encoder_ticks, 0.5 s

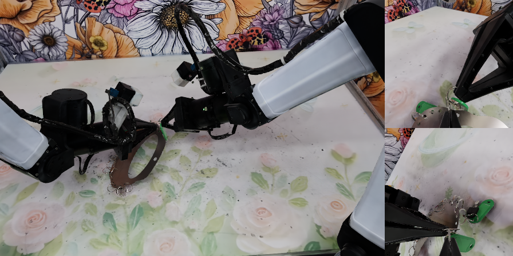R joints 34 99 44 18 -26 28, 314 0 84, 35 77 -53, 49 -63 -60, 1. L joints -28 105 27 57 30 8, 313 39 70, 47 -82 -31, -86 -51 3, 2. Camera -137 -39 512, 71 -3 -71, -6 -100 -2
2434,3174,2552,2250,1748,2365,1,1724,3239,2356,2695,2392,2144,2

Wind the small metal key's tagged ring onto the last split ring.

2482,3162,2525,2279,1896,2462,0,1730,3233,2348,2698,2392,2144,0
